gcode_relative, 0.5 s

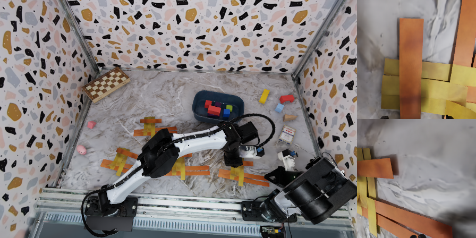R 130 -323 33, 31 54 -78, -12 -80 -59, 0. L 192 -193 47, -3 -31 -95, -100 2 3, 43. Camera -143 18 893, 54 3 -84, 3 -100 -2

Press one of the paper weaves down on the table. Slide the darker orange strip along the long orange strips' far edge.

T1 G91 G1 X-3.6 Y-4.5 Z-14.6 A-0.1 B-0.4 C0.2 S0.0
T2 G91 G1 X0.9 Y2.4 Z-17.6 A-0.2 B0.2 C0.1 S42.8
